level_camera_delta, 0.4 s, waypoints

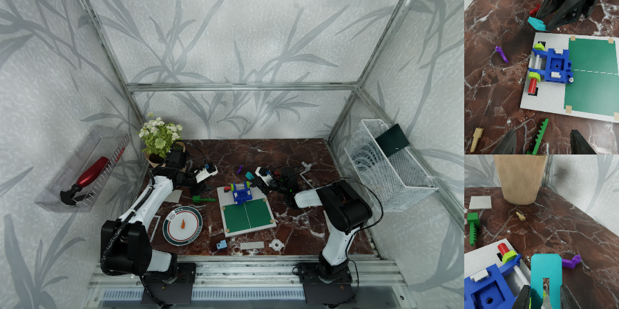R 99 783 507, -82 26 50, 47 -16 87, 27. L -104 714 435, 65 70 29, 34 6 -94, 49. Camera 902, 0 77 64, 100 1 0

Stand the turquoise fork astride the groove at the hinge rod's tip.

R481461464534463512473 L575475532537563479499
